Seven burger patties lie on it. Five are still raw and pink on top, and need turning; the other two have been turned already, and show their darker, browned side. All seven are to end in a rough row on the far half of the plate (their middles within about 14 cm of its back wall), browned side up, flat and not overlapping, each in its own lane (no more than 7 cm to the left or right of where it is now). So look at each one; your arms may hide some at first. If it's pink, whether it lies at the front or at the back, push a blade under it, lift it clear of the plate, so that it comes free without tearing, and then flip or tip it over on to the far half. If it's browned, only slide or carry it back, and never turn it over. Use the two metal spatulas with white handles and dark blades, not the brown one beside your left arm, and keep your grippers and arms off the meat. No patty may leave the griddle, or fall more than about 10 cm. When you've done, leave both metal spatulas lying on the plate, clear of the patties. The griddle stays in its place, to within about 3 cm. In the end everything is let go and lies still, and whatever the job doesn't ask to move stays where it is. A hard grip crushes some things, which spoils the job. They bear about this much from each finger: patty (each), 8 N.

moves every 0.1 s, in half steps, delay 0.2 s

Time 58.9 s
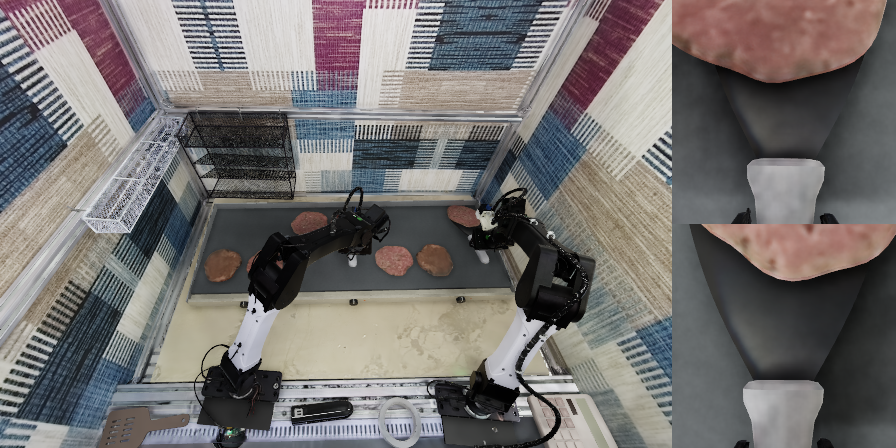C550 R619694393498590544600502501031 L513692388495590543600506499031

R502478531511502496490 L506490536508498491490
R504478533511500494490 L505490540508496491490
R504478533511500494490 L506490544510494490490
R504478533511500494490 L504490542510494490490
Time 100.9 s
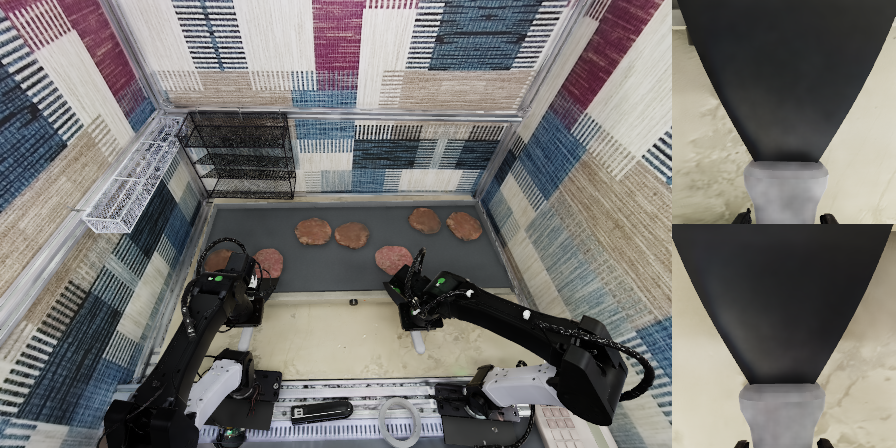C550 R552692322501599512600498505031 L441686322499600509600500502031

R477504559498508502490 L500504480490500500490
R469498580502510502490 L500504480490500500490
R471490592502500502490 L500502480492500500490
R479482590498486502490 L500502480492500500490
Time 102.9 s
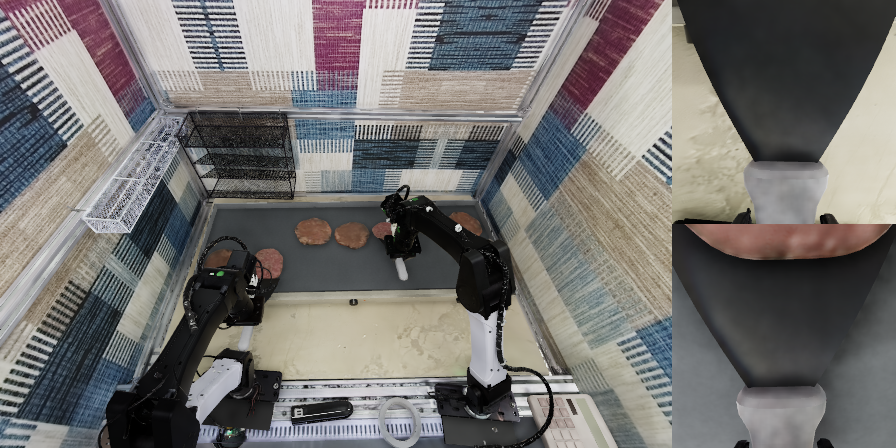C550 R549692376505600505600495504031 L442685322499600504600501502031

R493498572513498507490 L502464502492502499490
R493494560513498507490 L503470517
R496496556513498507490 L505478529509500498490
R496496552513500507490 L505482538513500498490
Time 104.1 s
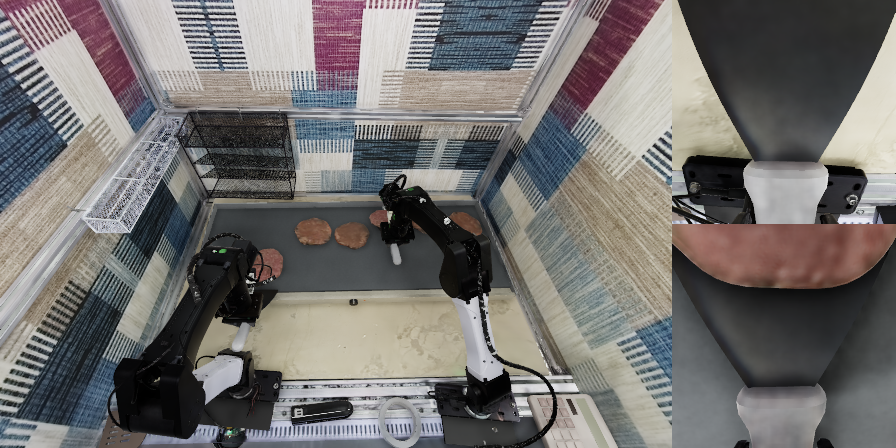C550 R548695391503599510600497503031 L441679317499599483600502501031

R498496534511500506490 L504498533514500499490
R498496534511500504490 L504498533514500499490
R498494530511500504490 L504498533514500499490
R498492524509500504490 L504498533514500499490
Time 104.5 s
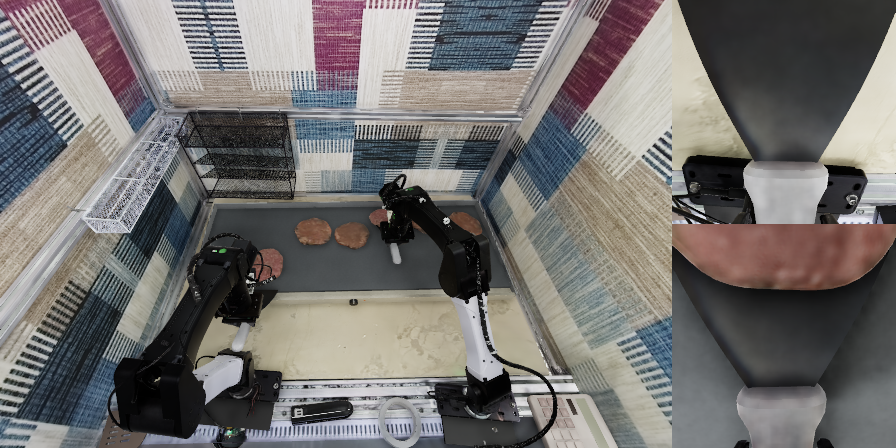C550 R548696392503599510600497503031 L441679317499599483600502501031

R498492512506500503490 L504496531514500499490
R495492505 L503496525513500498490
R496494501 L503494519509500498490
R496494501 L502494513506500499490
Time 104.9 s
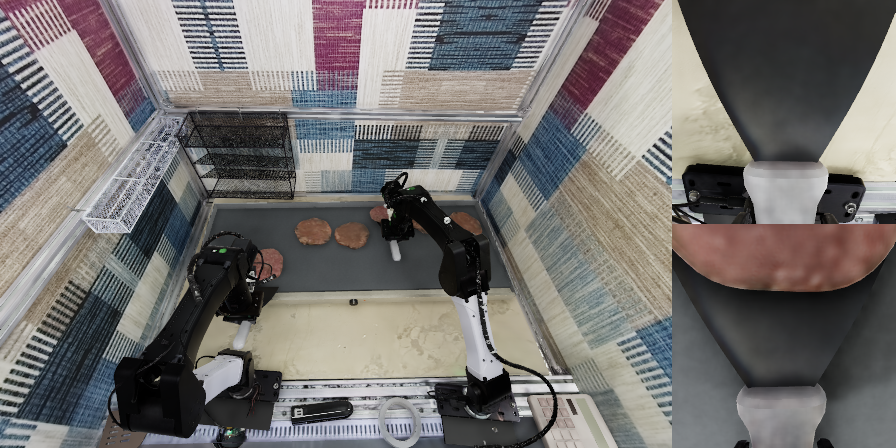C550 R548696395502599514600498502031 L441680319499599486600501502031

R496494501 L503494507
R496494501 L502496502
R496496501
hold
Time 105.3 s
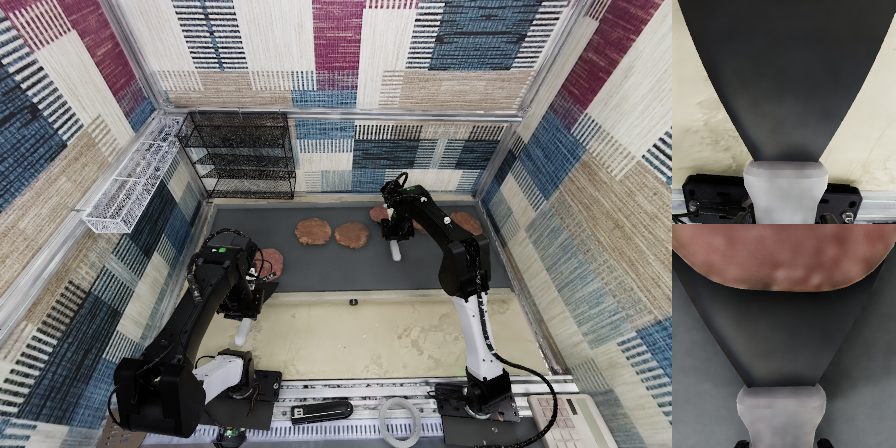C550 R548696395501599514600498502031 L442679321499599489600501502031

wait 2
R498496500
R499492496
R494488509512500502490
R490484522519502506490
R490484521528502505490
R492472511533504506490
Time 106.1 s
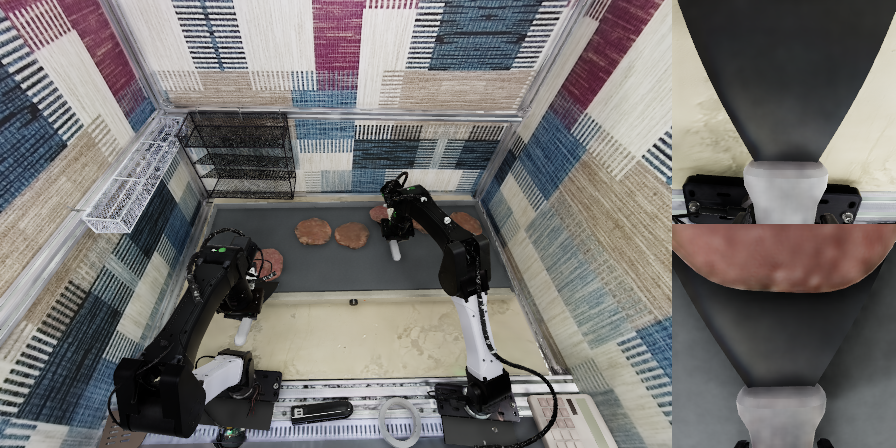C550 R548696396501599515600499502031 L442679321499599489600501502031

R499464484530504502490
R504460468529504499490
R507448454527504499490 L499520506504502499490
R509444443525506499490 L498538512510502500490
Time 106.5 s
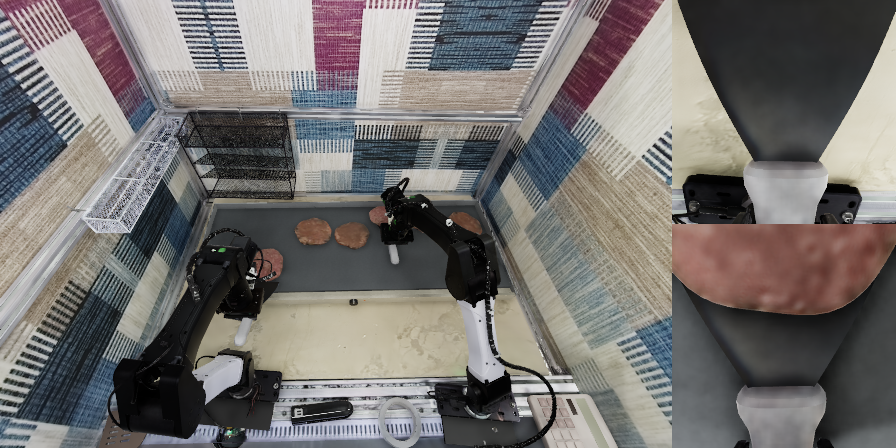C550 R547699394499597523600500502031 L442679321499599489600501502031

R509442432521506498490 L499546504506502499490
R508442426518508499490 L497546493500502500490
R506454444514508499490 L497532495
R511470439509508498490 L497520504498502500490
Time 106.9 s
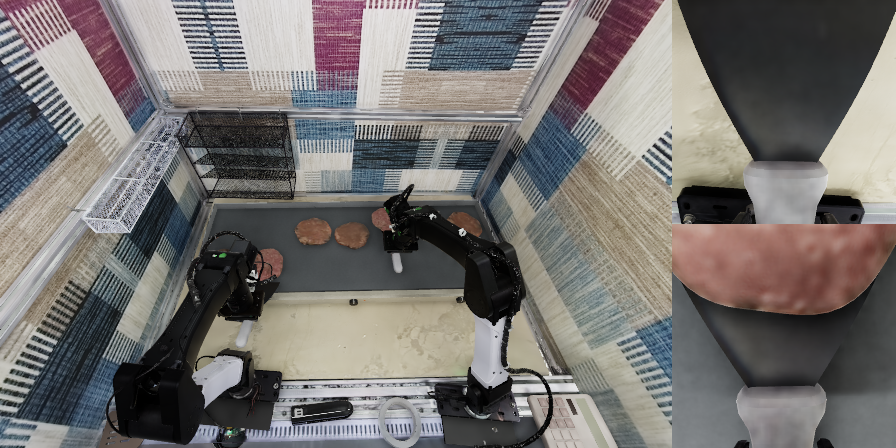C550 R548693384499595530600500502031 L442682321500600492600500502031

R517486430503508496490 L498512512
R521496419499506496490 L499508516496502501490
R516490414 L501500539494502501490
R510482416506504499490 L501490559496500501490
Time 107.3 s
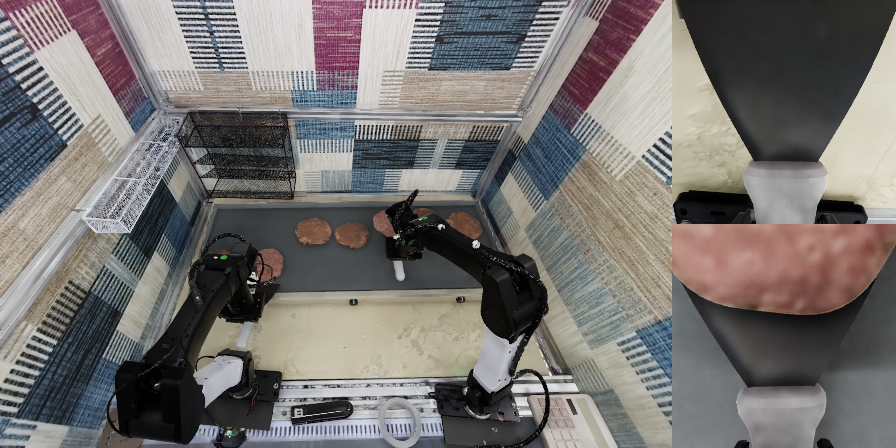C550 R548689374499595532600501501031 L442684321500600491600500502031

R508494426504502499490 L501486582504502501490
R508510436502502498490 L499490589510502500490
R509524451500502498490 L498494597514504499490
R511524465 L497498573514504501490
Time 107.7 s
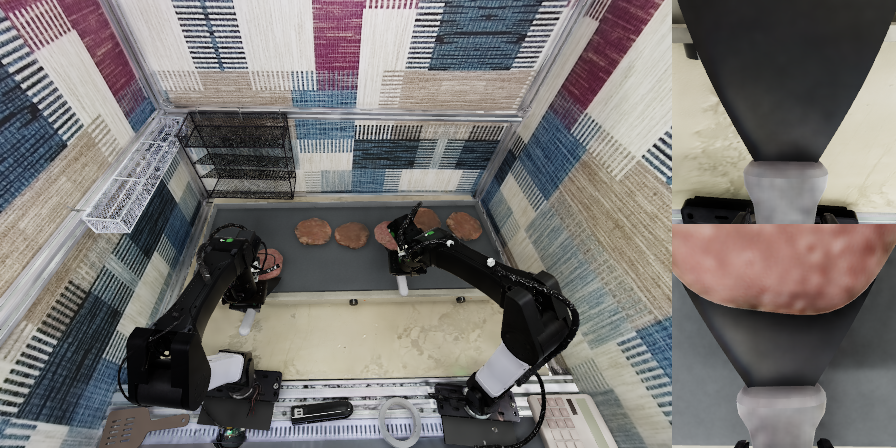C550 R548688362497595532600502502031 L442682330499599488600501502031

R513528462493502495490 L496506577520504500490
R515530462489500496490 L494510584528504501490
R516532460487500495490 L494510586528502501490
R519538453477500494490 L492518594530502502490
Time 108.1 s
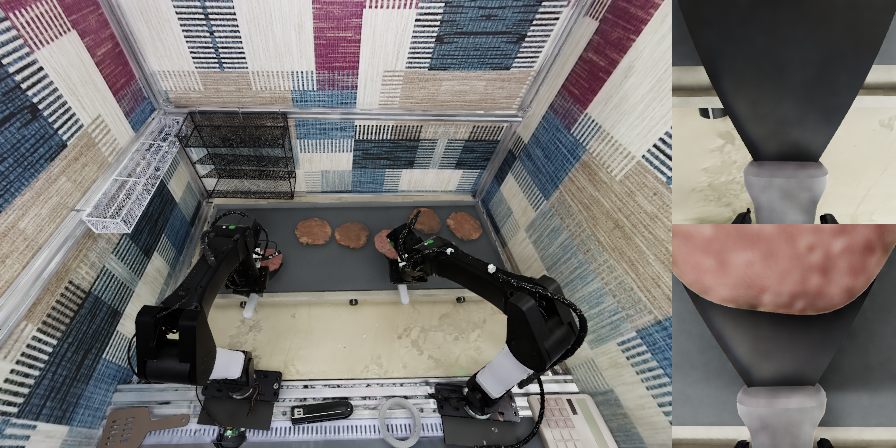C550 R548691357498596529600501503031 L442682340500600493600500502031

R521538451469500492490 L492526596530502502490
R523530451461500489490 L491532594520504502490
R524522450456500488490 L492536588512504502490
R521502465461500491490 L492526596506504503490
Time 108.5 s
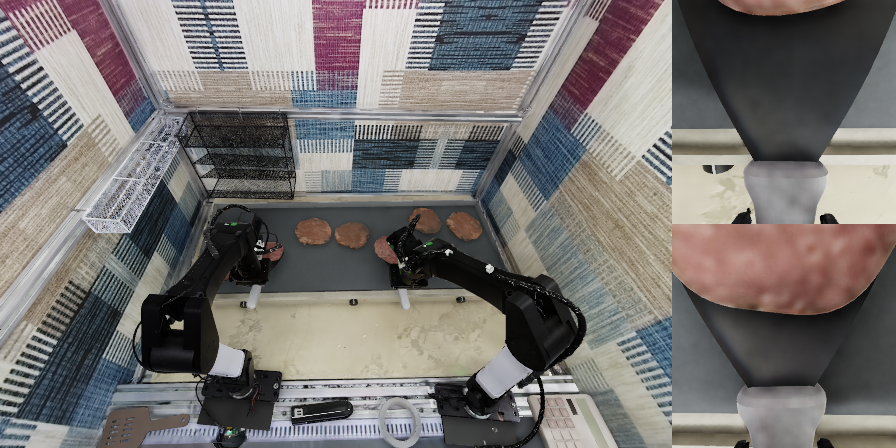C550 R549694353498598522600501504031 L442685349501600502600499502031

R519488473467500494490 L492514608507504503490
R517488475473500493490 L492506596510502502490
R516492470473500493490 L490508596510502502490
R516496468473500493490 L489510592506502501490
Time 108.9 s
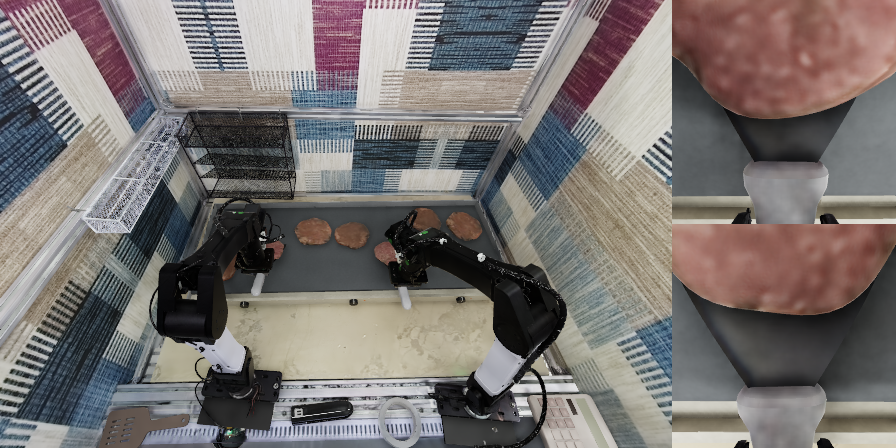C550 R549693353499600510600500503031 L442689361500600501600500502031

R516500468473502493490 L491508580
R516498468475502493490 L491512580
R516498466477502494490 L491510570
R517500464479502494490 L492512566
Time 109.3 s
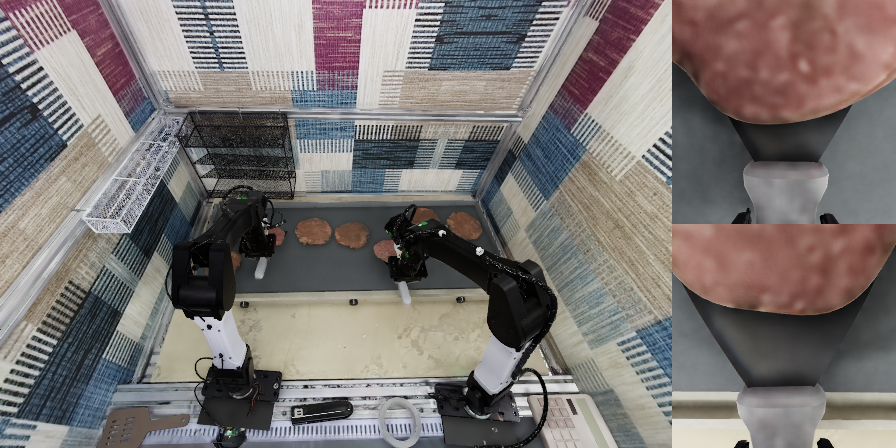C550 R548690354499600504600501503031 L442689374500600502600500502031

R517502464481500492490 L491514557
R516504466483500493490 L490512551
R514506468483500493490 L492514555
R514506468485500493490 L489512547
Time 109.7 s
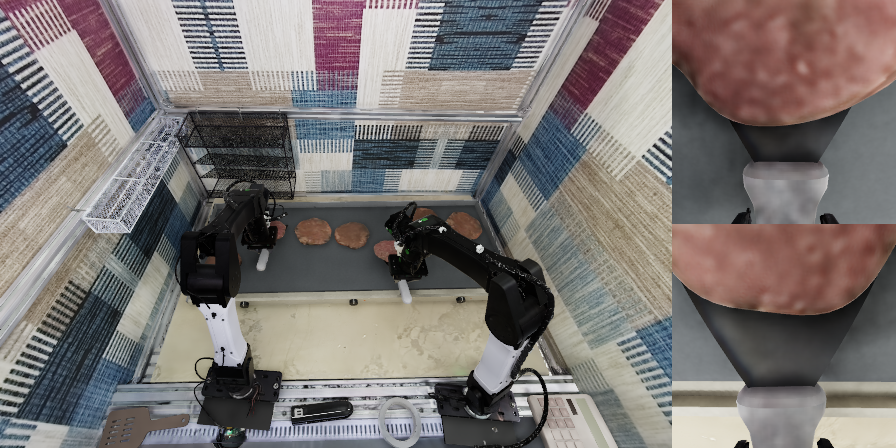C550 R548689354499600502600501502031 L442690382500600502600500502031

R514506468485500493490 L490512541506502503490
R514508468485500493490 L489512539506502503490
R514508468485500493490 L489512535506502503490
R514508468485500493490 L491510537507502503490
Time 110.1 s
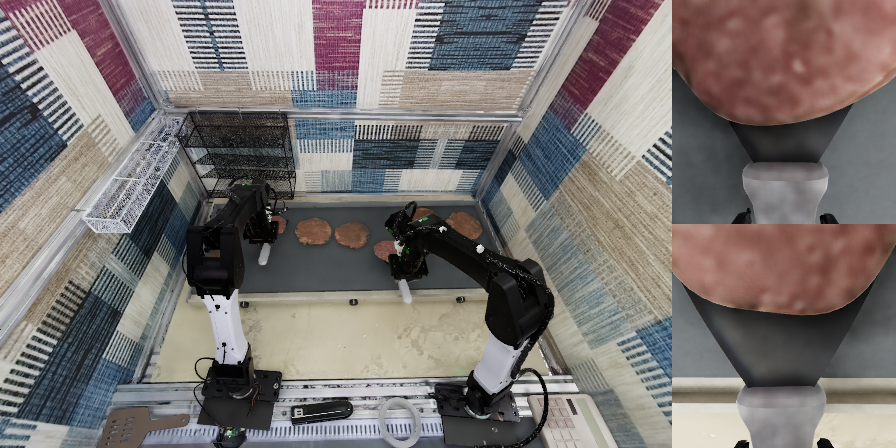C550 R548688353499600501600501502031 L442691387500600502600500502031

R514506470487500493490 L491510535507502503490
R511506472487500493490 L491510535508502501490
R510506478491500496490 L490510531508502501490
R507506485493500497490 L491508527506502501490
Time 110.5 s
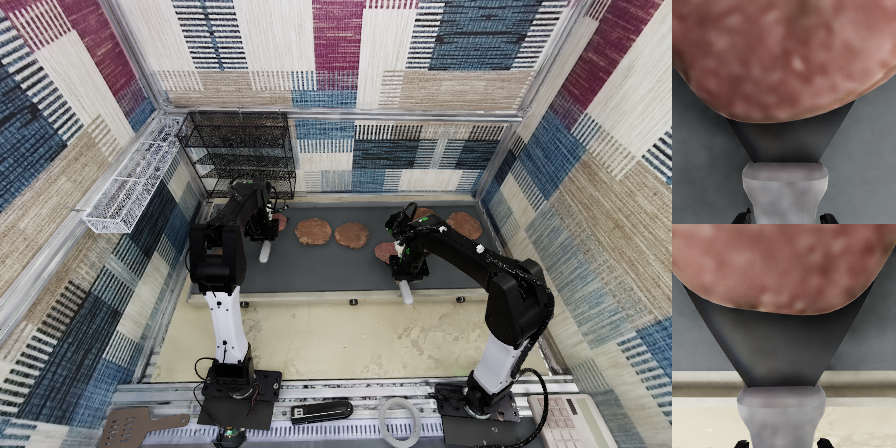C550 R549688352500600499600500502031 L442691390500600502600499502031

R504506491 L490508522506502503490
R503506493 L490508521506502503490
R503506496 L491508517506502503490
R503506496 L491508517506502503490
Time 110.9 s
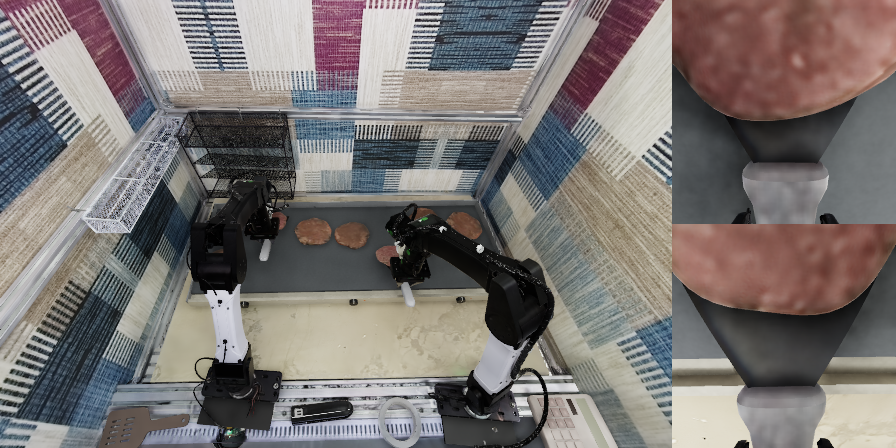C550 R550688350501600496600499502031 L442691391500600503600499502031

R501506496 L493508517506502501490
R500504498 L493506513
L493506513
L495506513
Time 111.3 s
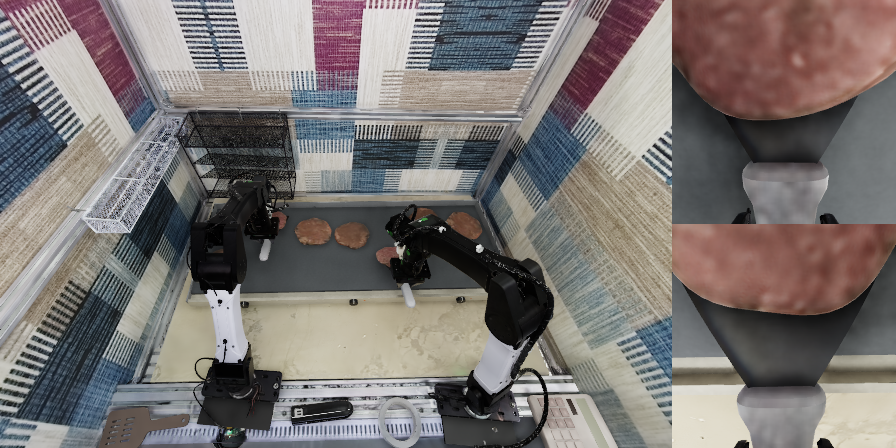C550 R550689350501600495600499502031 L441692392500600503600499502031

L495506513
L496506511
hold
L501498496
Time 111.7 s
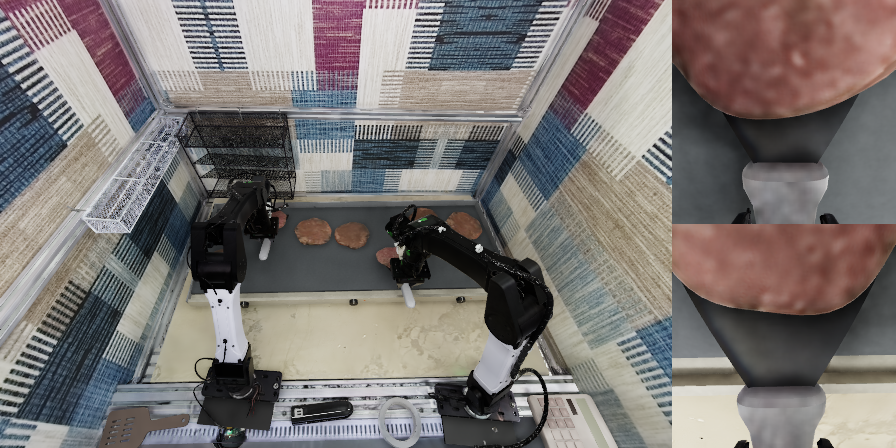C550 R550689350501600495600499502031 L441693394500600505600499501031

L502498490
L502498488
L502498488
R504484499490500498490 L502498488
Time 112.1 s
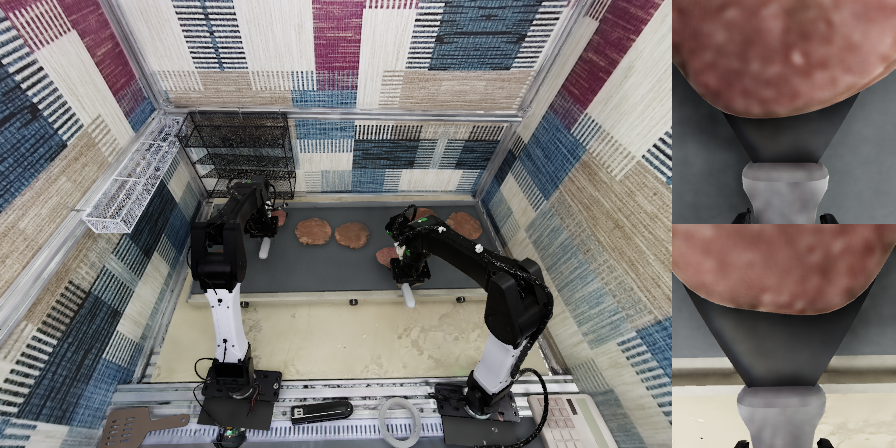C550 R550689350501600495600499502031 L440693395500600507600500501031

R509468498478498496490 L502498490
R504464513476498498490 L503498493
R499466528481498503490 L503498494
R496482530489500504490 L503498496
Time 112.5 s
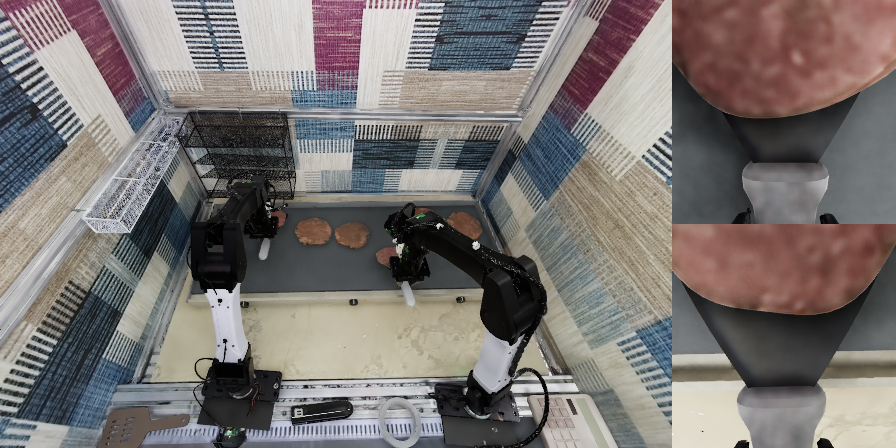C550 R550687350503599490600498503031 L440693394500600506600500501031

R495492526495502503490
R496496497 L501496494
R498496477 L500494490
R501492449498502502490 L500494502508500501490
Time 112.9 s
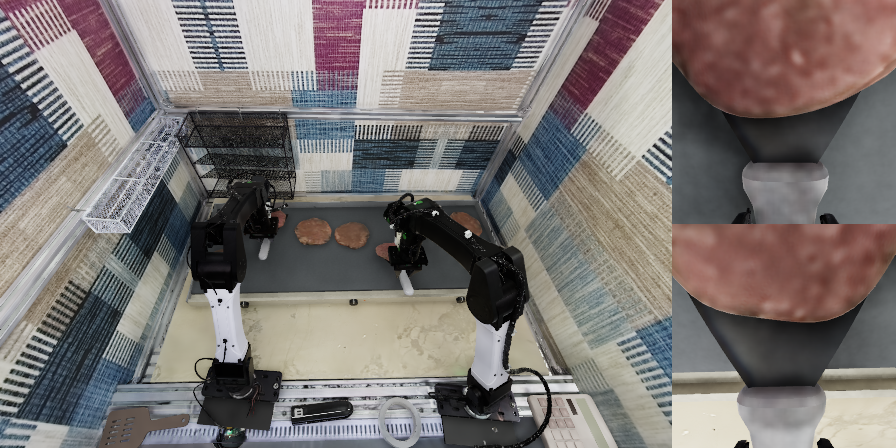C550 R549686356502599486600498502031 L440693394500600505600500501031

R508486426496502501490 L499492514516500501490
R511472410490500498490 L501488518526498501490
R511460410486498497490 L500484524536498501490
R510450435489498496490 L500480510540498501490
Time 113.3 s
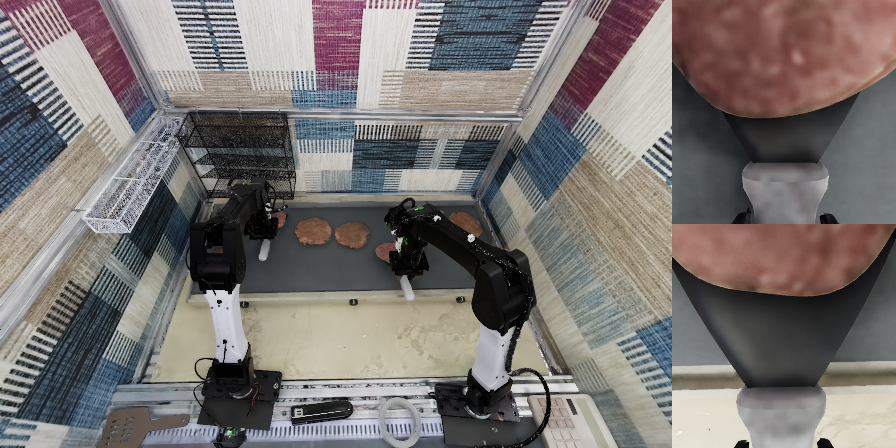C550 R550687351502599486600498502031 L440694394500600508600500501031

R513444454489500496490 L502474500542498502490
R510436481501502496490 L501468492542498502490
R504428509514502499490 L504464491540498501490
R502424523524498500490 L504458480536498501490
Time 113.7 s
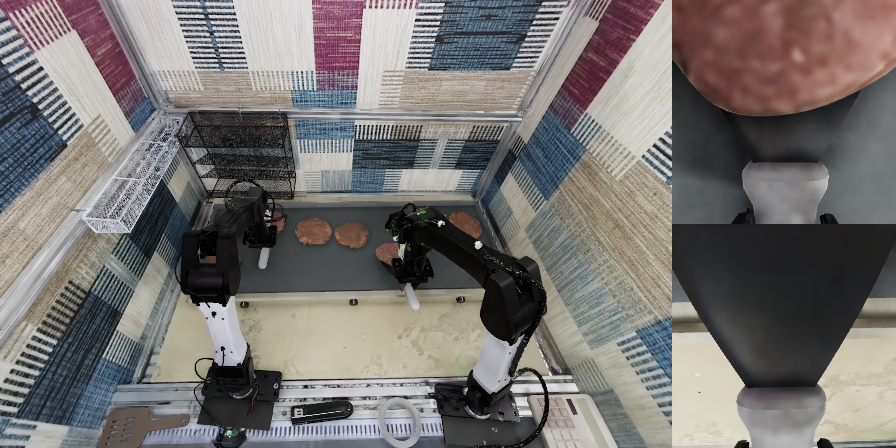C550 R551683344504598482600496503031 L440696388499599517600501502031

R502422531528494501490 L504454468533498500490
R503432527526494501490 L504456476529500499490
R501440547526494503490 L506462471522498500490
R501450561526492503490 L507470463516496499490
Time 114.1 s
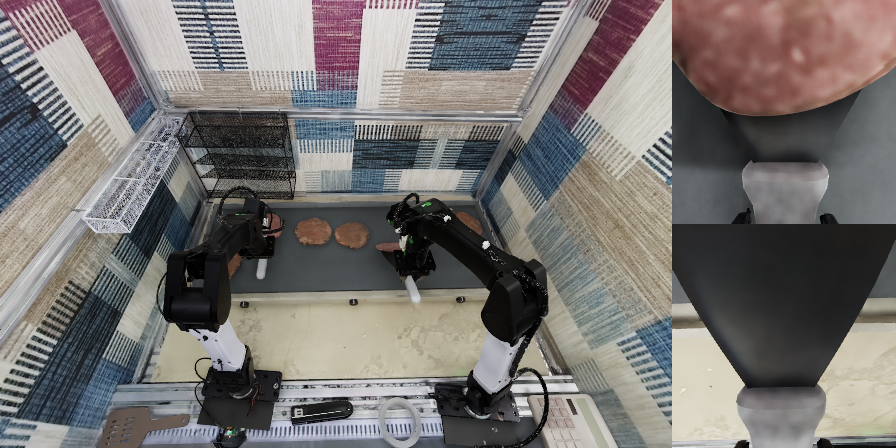C550 R550676348503599489600497502031 L440693378498596526600501503031

R500458565524494502490 L505480460510496500490
R502482578518496499490 L509480453508498500490
R504504586513498496490 L510482449506500499490
R504512596513498496490 L514486437
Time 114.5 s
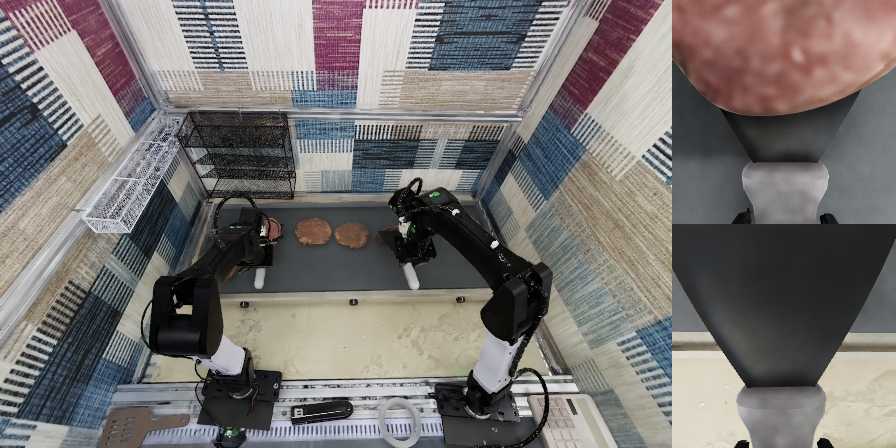C550 R548668356500600502600500504031 L441690369498595530600501503031

R506506568511498498490 L510488459
R502504565512500500490 L507490471
R498502575514504503490 L506490479506500499490
R496506585516506503490 L507492475506500499490
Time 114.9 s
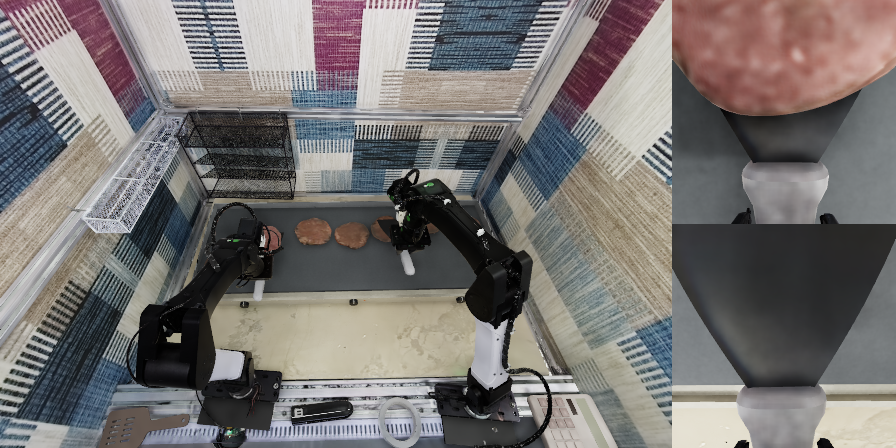C550 R549671368501600505600499503031 L442688359499595530600501503031

R490512551510510500490 L508500469504502499490
R482510511504514499490 L508510467500502498490
R464500475502514500490 L505518472492502499490
R446498453500512500490 L504520480486502499490
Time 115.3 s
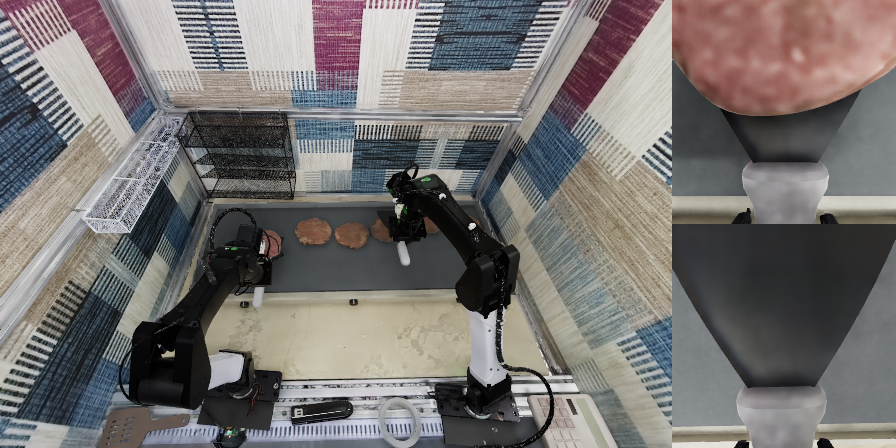C550 R548673377500600509600500499031 L443688353499595530600500502031

R443496445498508500490 L503516493486500499490
R442482442502506500490 L505516495482500499490
R446474443504506503490 L505510497482500499490
R447474437502506502490 L504502499482500497490
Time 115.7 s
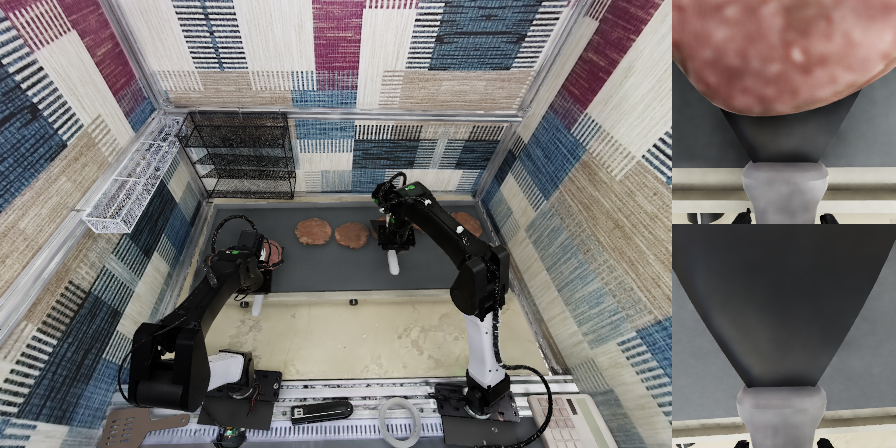C550 R540677370502600504600498496031 L443692348498598521600501501031

R458472451504506503490 L505492507489500496490
R457474449502504502490 L506484511489500496490
R453478444500502502490 L506480511489500496490
R445480433498500502490 L506476513487500495490
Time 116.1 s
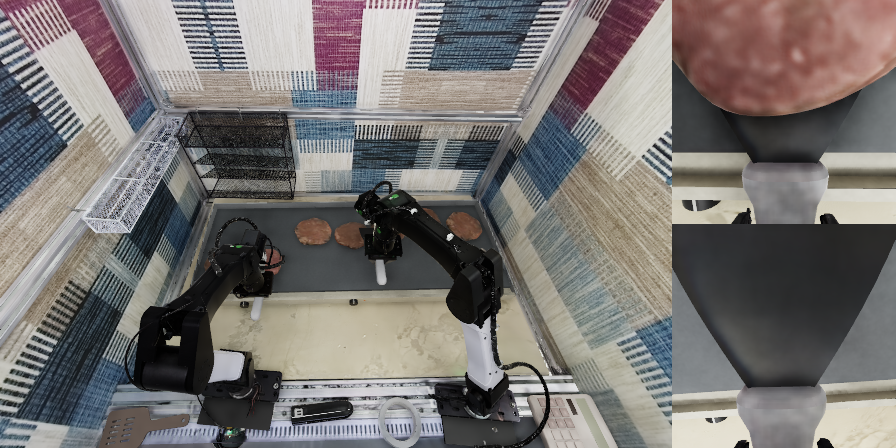C550 R530677362502600504600498496031 L442694346497599510600503501031

R440482432495494503490 L506474513487500495490
R446486439493492503490 L506474513485500495490
R459488456495494503490 L506478513487500495490
R469494472493496505490 L504482513489500496490
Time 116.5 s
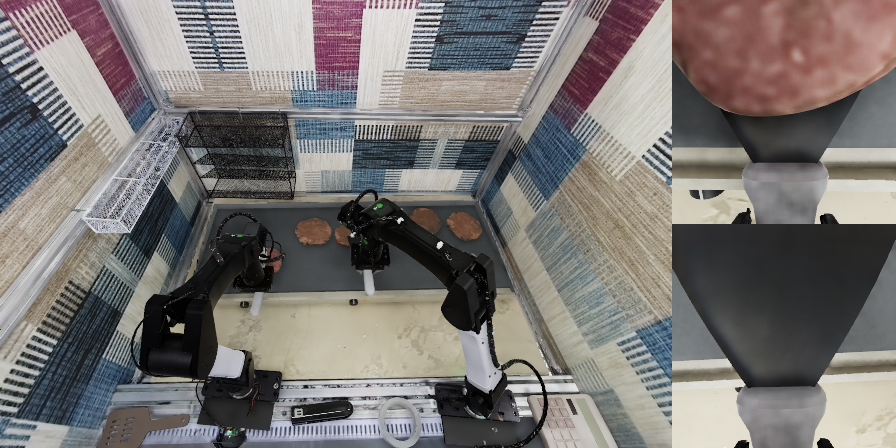C550 R520677353502600502600498500031 L443691347497600504600503501031

R473506481491498504490 L503484515489500496490
R482506488491498502490 L504486513491500496490
R487514492490500500490 L504490509493500497490
R489514492490500500490 L505492505495500495490
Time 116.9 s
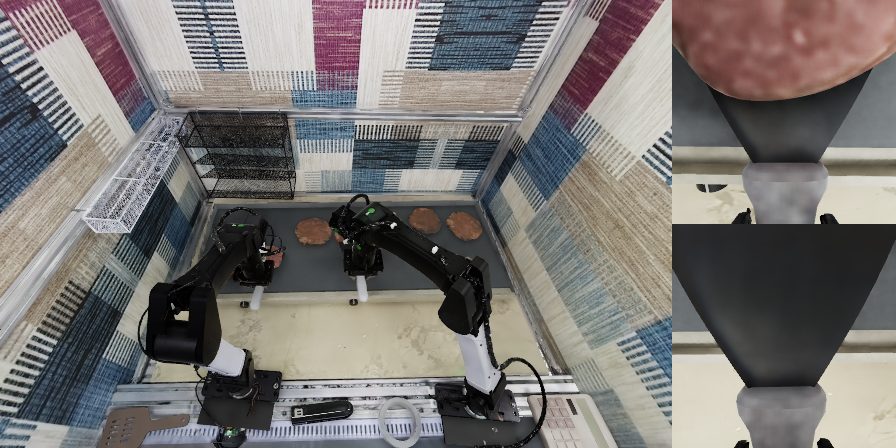C550 R516677349500600500600500503031 L443688349497600498600503502031

R491514492490500500490 L506494503495500495490
R493514495490500500490 L505494507
R497508495492500500490 L504496509
R498506498 L503498505
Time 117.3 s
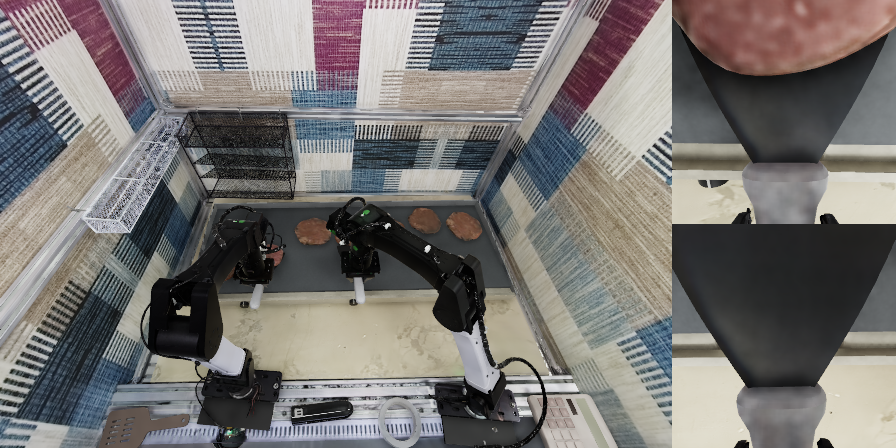C550 R514680349501600496600499503031 L443688350498600496600502502031

R502506500494500499490 L504498501
R502508502 L503498496
R502508502
R502502500
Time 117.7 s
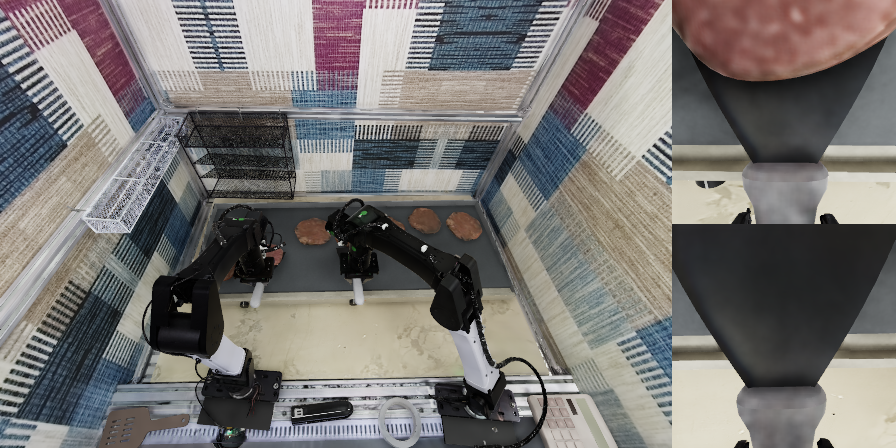C550 R514682349501600494600499503031 L443687350499600495600501502031

hold
R502496498
R502496498
R502496498
R502496500
R502496500
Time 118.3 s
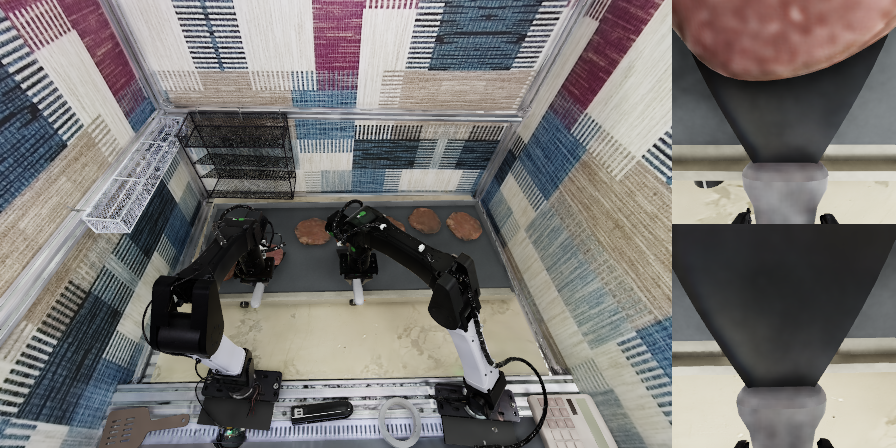C550 R514683349502600493600498502031 L443687350500600495600501502031

hold
hold
R501502496
hold
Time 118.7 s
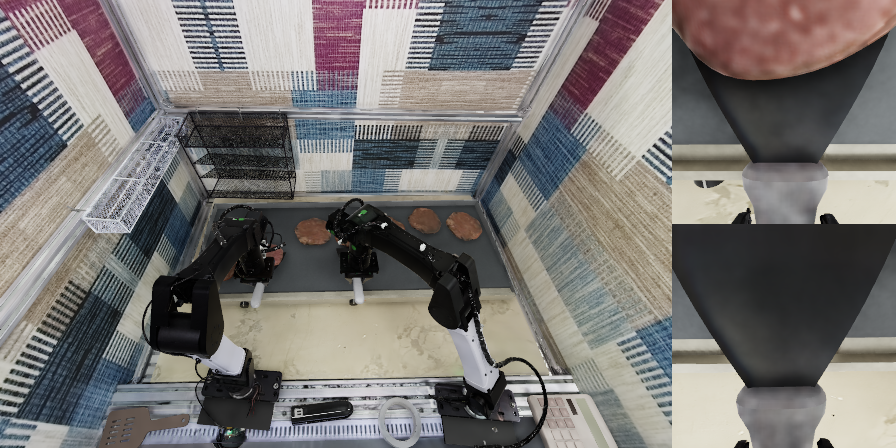C550 R514682349501600493600499503031 L443687350500600495600501502031

hold
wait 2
L500496500492500500490
L500490498484500501490
L501488496484500501490
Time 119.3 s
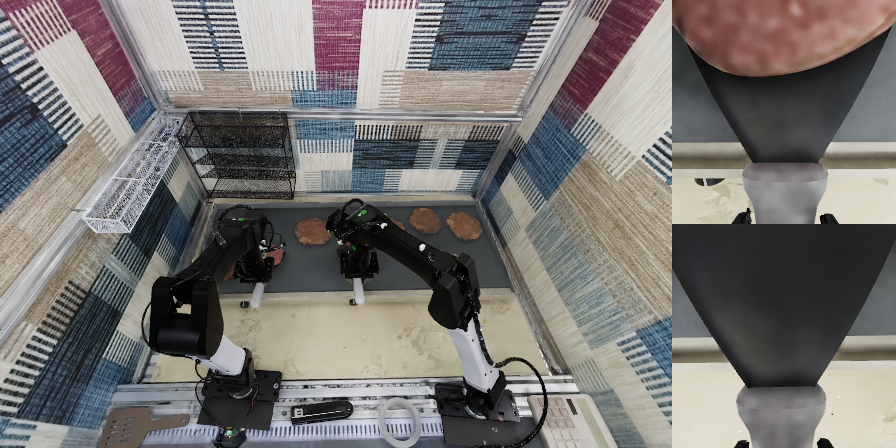C550 R514683349501600492600499503030 L443687350500600495600501502031

L501496494488500500490
L500500467488500500490
L500500447488500500490
L499494429488500500490
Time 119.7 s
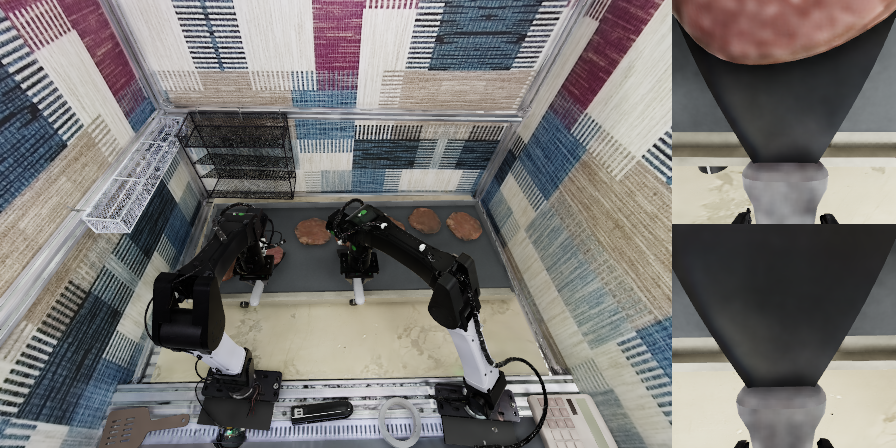C550 R514683349501600492600499503030 L443685349499600491600501502031

L497488416486502501490
L495474428486502501490
L495464442484500501490
L494452466487500502490
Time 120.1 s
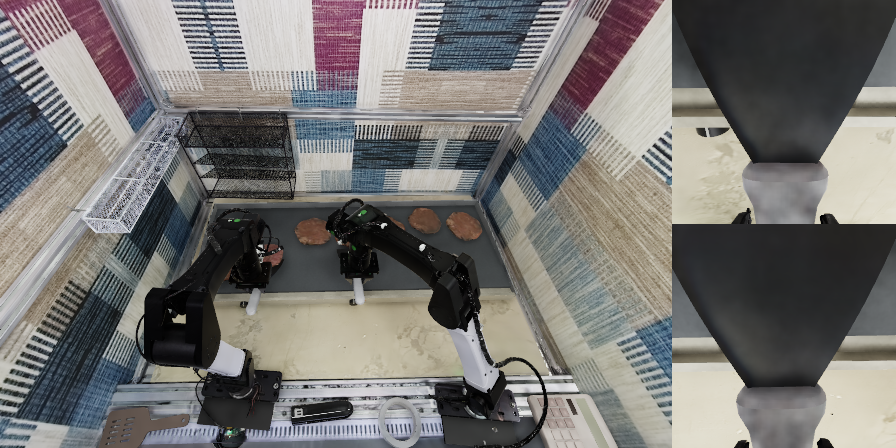C550 R514683349501600492600499503030 L443682341500599489600501502031

L494438489494500501490
L498432524508502501490
L496434544516502501490
L495450546516502501490
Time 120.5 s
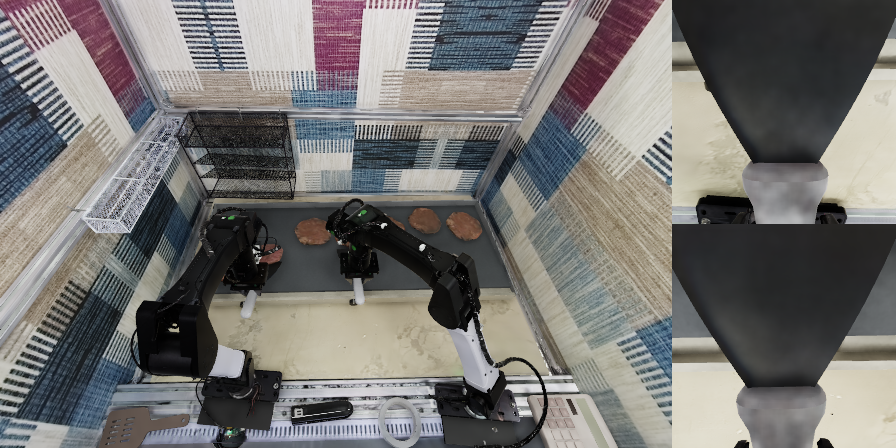C550 R514683349501600492600499503030 L443675338499599487600501501031

L495464558512500502490
L495476570506500501490
L495484570504500503490
L493494580
